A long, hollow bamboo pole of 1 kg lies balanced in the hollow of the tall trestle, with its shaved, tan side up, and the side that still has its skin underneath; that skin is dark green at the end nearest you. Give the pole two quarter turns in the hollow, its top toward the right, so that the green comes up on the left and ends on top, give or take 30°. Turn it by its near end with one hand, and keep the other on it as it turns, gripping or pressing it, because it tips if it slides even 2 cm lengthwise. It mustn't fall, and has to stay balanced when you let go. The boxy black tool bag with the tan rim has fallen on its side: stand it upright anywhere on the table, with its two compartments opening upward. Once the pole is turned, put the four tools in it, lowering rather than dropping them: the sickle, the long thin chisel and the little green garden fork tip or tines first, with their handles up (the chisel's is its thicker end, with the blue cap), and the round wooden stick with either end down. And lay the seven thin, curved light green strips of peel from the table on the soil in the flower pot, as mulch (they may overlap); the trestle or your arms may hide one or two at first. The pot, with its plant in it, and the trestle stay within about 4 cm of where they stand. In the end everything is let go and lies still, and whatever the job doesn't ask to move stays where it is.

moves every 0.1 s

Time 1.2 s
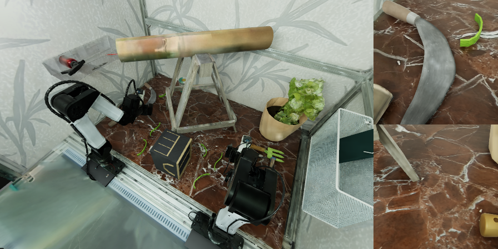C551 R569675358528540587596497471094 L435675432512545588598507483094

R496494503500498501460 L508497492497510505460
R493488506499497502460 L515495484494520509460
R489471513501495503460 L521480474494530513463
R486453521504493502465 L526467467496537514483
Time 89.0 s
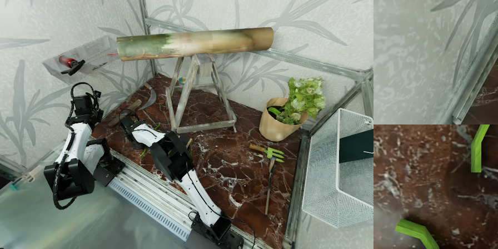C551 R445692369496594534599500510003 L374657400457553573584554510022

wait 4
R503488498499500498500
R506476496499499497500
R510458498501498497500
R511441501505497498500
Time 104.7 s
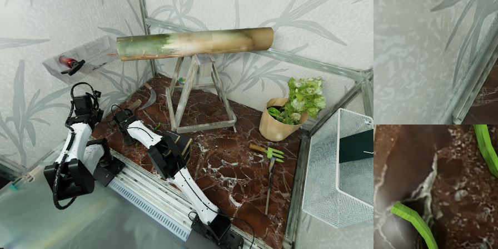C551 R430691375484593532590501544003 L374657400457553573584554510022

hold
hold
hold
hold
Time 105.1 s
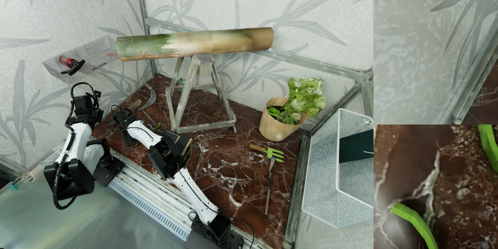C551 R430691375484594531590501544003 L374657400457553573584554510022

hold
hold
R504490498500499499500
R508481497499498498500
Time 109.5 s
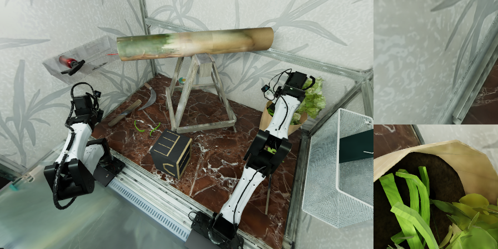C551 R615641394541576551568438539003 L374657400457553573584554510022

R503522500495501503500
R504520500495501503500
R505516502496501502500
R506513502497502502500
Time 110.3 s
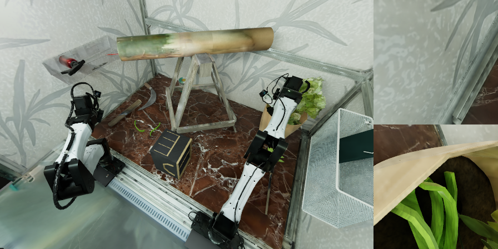C551 R616651396537581545570444543003 L374657400457553573584554510022

R502496498
R503496498
R503496498
R502496499
R501496499
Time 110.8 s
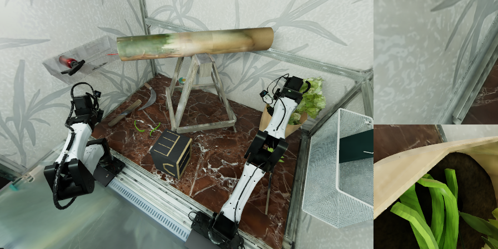C551 R617651395537581545571444543003 L374657400457553573584554510022

R501496500
R500496500
R500496500
R500497501
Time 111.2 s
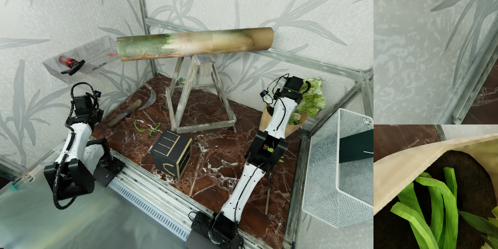C551 R617651395538581545571444542003 L374657400457553573584554510022

R500497501
R500497501
R500497501
R500497501
R500497500
R500497501501499499516
R500497500501499499516
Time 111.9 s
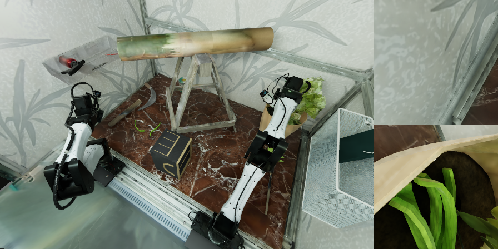C551 R617651396538581545571444542014 L374657400457553573584554510022

R500497500501499499509
R500494500
R500479501505500497500
R499468500507500495500
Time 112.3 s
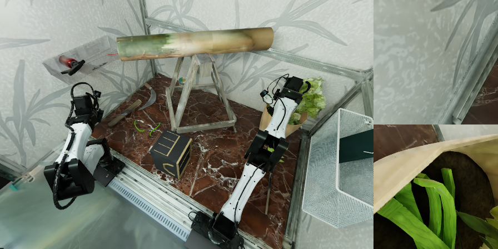C551 R617650395539580546571442541018 L374657400457553573584554510022

R489458495509498495500
R480453491510497495500
R462462486508494500500
R449470487507491505500
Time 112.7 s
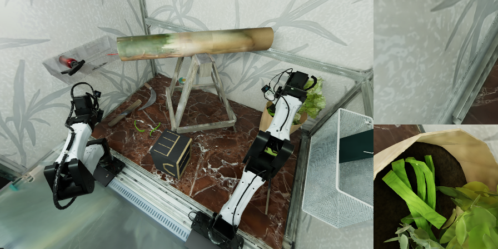C551 R611636389541575552568437538018 L374657400457553573584554510022

R430485488504487511500
R420497486501485516500
R415505483498484519500
R413508479497484521500
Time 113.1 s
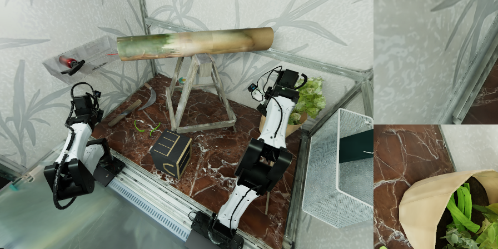C551 R588630382525577559568443546018 L374657400457553573584554510022

R413511475495485521500
R413513473494486522500
R415513474493487521500
R416514474493488521500
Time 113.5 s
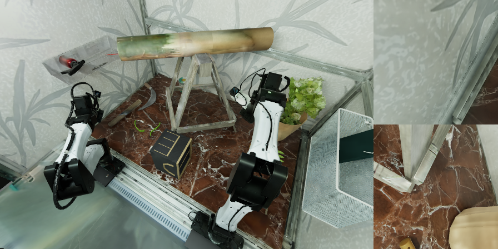C551 R563630374504581559569455557018 L374657400457553573584554510022

R416515475492489520500
R415515475491490520500
R415513482492491518500
R415513487492493516500
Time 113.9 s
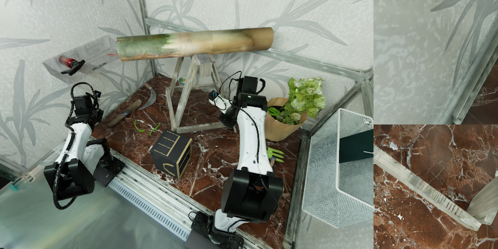C551 R541630368487582555567466566018 L374657400457553573584554510022

R416512495493495514500
R418512502494497512500
R421511509496499510500
R424512516498501508500
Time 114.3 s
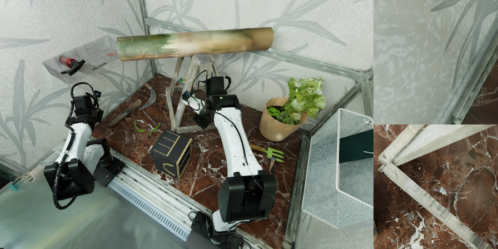C551 R509630367472581551563475574018 L374657400457553573584554510022

R425517522498502508500
R426520527498503508500
R430521528499504508500
R433519527500504508500
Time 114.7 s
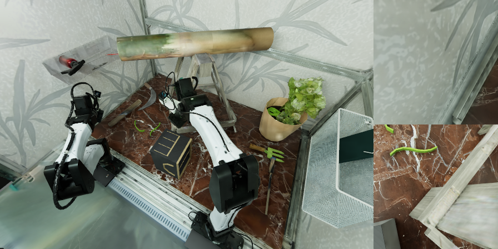C551 R485635371465580549562480576018 L374657400457553573584554510022

R440521525500504508500
R444524525499504508500
R449527523498504507500
R452529522498503507500
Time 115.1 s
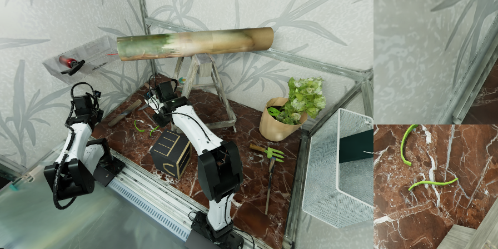C551 R468641375460578549564485575018 L374657400457553573584554510022

R455530520498503507500
R458531518498503506500
R458533519498503507500
R457535519498503507500
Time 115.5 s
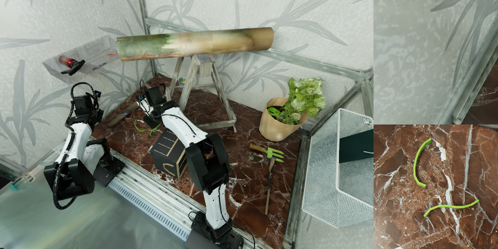C551 R456649379456576548566491574018 L374657400457553573584554510022

R457540519497503507500
R456544519497503507500
R457548519496503506500
R459552518496503506500
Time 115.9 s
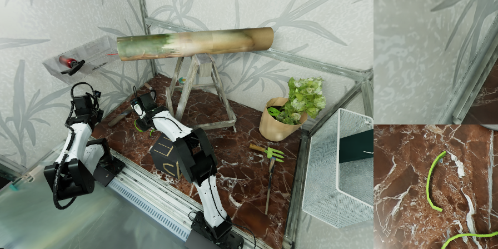C551 R444661383453575547568497573018 L374657400457553573584554510022

R467550515496502504500
R475548512496501501500
R483533508
R488521506
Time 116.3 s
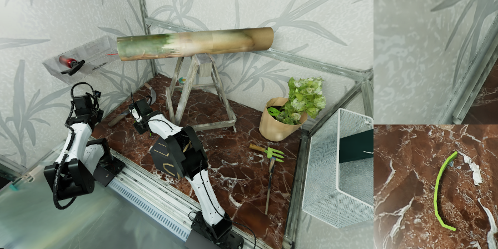C551 R438671386453576545569500572018 L374657400457553573584554510022

R492514502
R492513502
R493515501
R493515501
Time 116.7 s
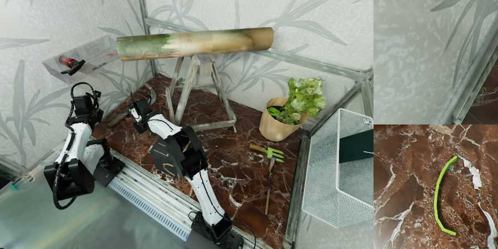C551 R437671387453575546569500572018 L374657400457553573584554510022

R495515500
R497513499
R499507499
hold
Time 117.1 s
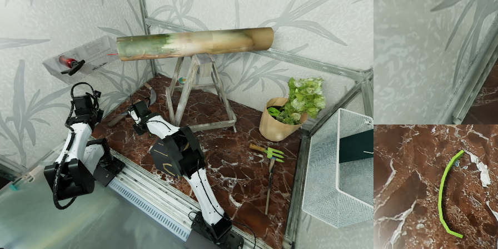C551 R436675387453576544569500572018 L374657400457553573584554510022

hold
hold
R498506502501492500511
R495512503501484500511
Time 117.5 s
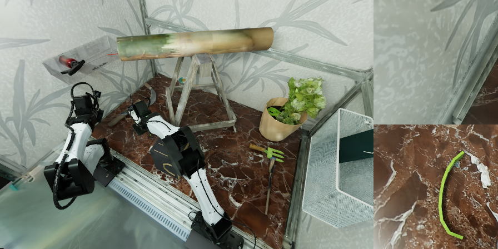C551 R436675387452576544568500574025 L374657400457553573584554510022

R494522508501481500507
R494530511500480500500
R495531513500487499500
R493528512500492500500
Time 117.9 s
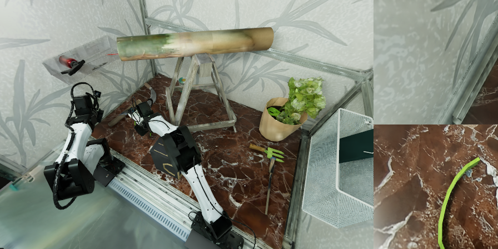C551 R434684391447576538558500582029 L374657400457553573584554510022

R491522508499495500500
R489516506500497500500
R490512504500497500500
R492511501499497500500
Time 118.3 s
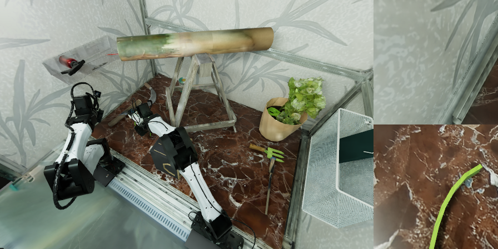C551 R431689395446575538557500582029 L374657400457553573584554510022

R495508498499497500500
R498506497498497499500
R500505495498497499500
R500505495498497499500
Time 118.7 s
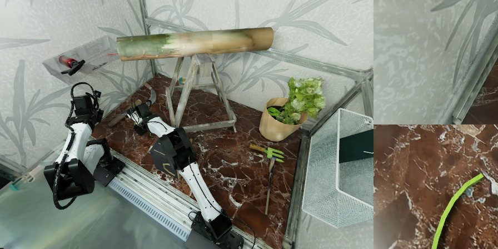C551 R429689396446575538557499582029 L374657400457553573584554510022

R501507494498497499500
R501507494498497499500
R501507494498498499500
R502507494498498499500
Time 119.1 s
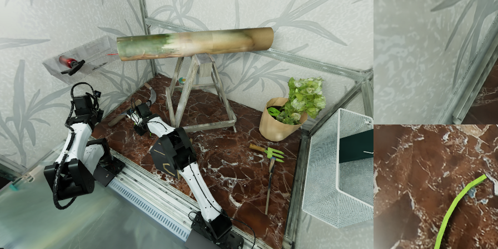C551 R429689395445575537555499583029 L374657400457553573584554510022

R502507495
R502506496
R502503498
R502502499
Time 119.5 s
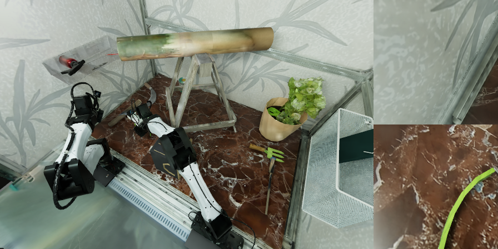C551 R430690394445576535554500584029 L374657400457553573584554510022

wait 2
R500498502
R500498502
R500498502
R500497502
R500498502
R500498502
R500497501
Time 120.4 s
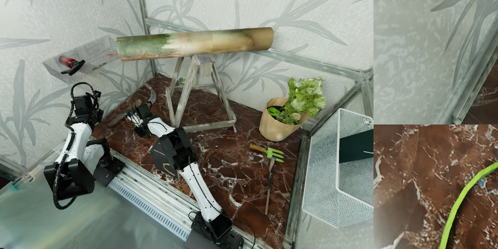C551 R430691394445576535554500584029 L374657400457553573584554510022

R499497501500501500476
R500498501500501500476
R500498502500501500489
hold
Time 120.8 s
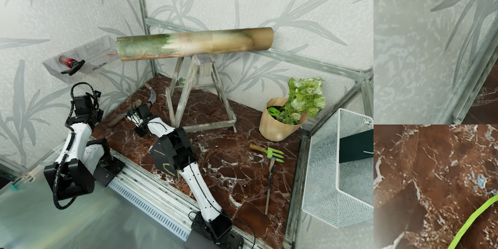C551 R430691394445576535554500584005 L374657400457553573584554510022

R500498501
hold
R500500501500500500505
hold
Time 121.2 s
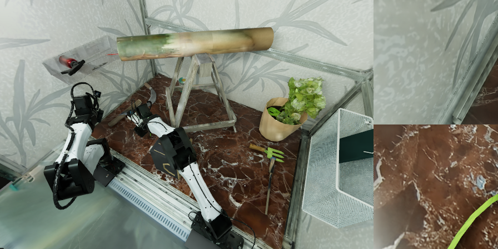C551 R430690394445576535554500584005 L374657400457553573584554510022

hold
hold
R500502500
R501502500
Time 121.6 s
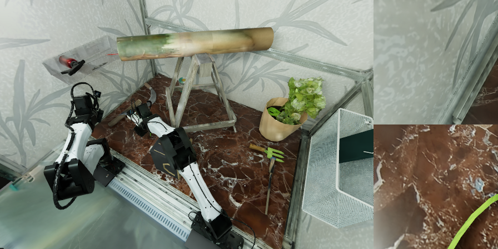C551 R430690394445576535554500584005 L374657400457553573584554510022

R501502500
hold
hold
R502492496497502500500
R505482492494504499500
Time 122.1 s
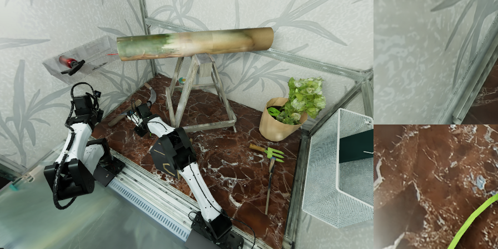C551 R430691393446577534555501584005 L374657400457553573584554510022

R510464487490510501500
R513445484488516503500
R521424476486524506500
R527405471486529508500
